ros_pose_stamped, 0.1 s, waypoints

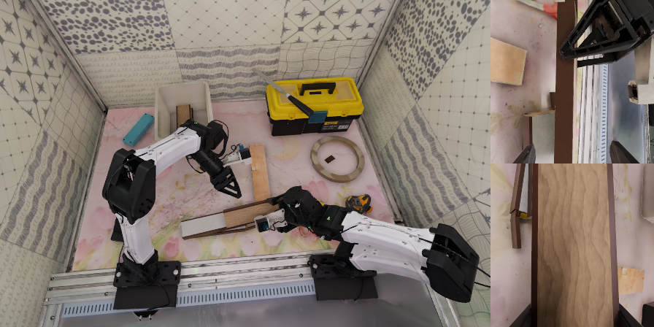R 170 -89 91, 46 54 -71, 76 18 63, 60. L 213 23 149, -49 -61 -63, -72 -14 68, 61. Camera -158 9 920, 52 -2 -85, -4 -100 0
right_pose: {position: {x: 0.1698, y: -0.0894, z: 0.0909}, orientation: {x: 0.515, y: 0.767, z: 0.381, w: 0.041}}
right_gripper: {position: 0.0600}
left_pose: {position: {x: 0.2135, y: 0.0232, z: 0.1495}, orientation: {x: 0.753, y: -0.499, z: -0.039, w: 0.428}}
left_gripper: {position: 0.0611}

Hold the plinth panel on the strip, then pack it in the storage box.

right_pose: {position: {x: 0.1826, y: -0.0814, z: 0.1153}, orientation: {x: 0.499, y: 0.748, z: 0.435, w: 0.055}}
right_gripper: {position: 0.0186}
left_pose: {position: {x: 0.2111, y: 0.0166, z: 0.1518}, orientation: {x: 0.749, y: -0.494, z: -0.036, w: 0.441}}
left_gripper: {position: 0.0599}
